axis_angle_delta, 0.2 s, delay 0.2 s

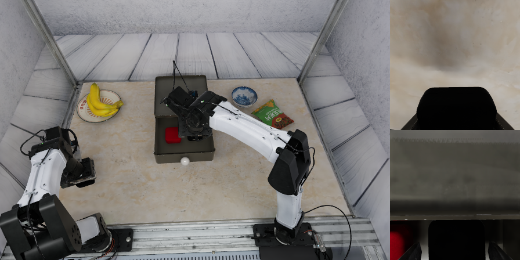R 318 -10 185, 43 2 -90, 5 -100 0, 66. L 190 379 81, 12 3 -99, 30 -95 1, 60. Camera -155 15 867, 57 -3 -82, -4 -100 2

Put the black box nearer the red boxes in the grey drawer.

right position: -1.0 -4.0 8.0; rotation: 0.72 -0.40 -0.57 7.1; gripper: 8.3
left position: 1.7 -7.7 7.2; rotation: -0.65 -0.42 -0.63 5.0; gripper: 4.7
